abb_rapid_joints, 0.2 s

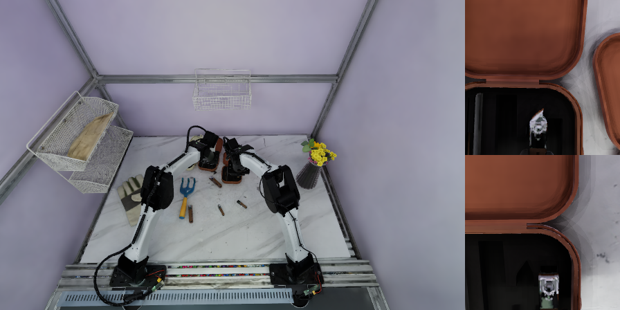R joints 27 128 105 -51 8 29, 450 -93 39, 29 0 -96, -5 -100 -2, 11. L joints -28 142 125 -45 -8 -14, 534 48 46, 47 -10 -88, -20 -98 0, 10. Camera -119 -56 883, 63 -1 -78, -1 -100 0
T_ROB_R: MoveAbsJ [27.4,128.3,104.9,-50.8,8.0,29.2], vmax, fine, tool0;
T_ROB_R: g_MoveTo 10.8;
T_ROB_L: MoveAbsJ [-27.7,141.6,124.5,-45.0,-8.0,-14.1], vmax, fine, tool0;
T_ROB_L: g_MoveTo 10.0;

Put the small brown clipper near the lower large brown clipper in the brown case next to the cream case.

T_ROB_R: MoveAbsJ [27.3,128.3,104.6,-50.5,8.1,29.0], vmax, fine, tool0;
T_ROB_R: g_MoveTo 0.0;
T_ROB_L: MoveAbsJ [-27.7,141.5,124.2,-45.2,-8.1,-13.9], vmax, fine, tool0;
T_ROB_L: g_MoveTo 0.0;
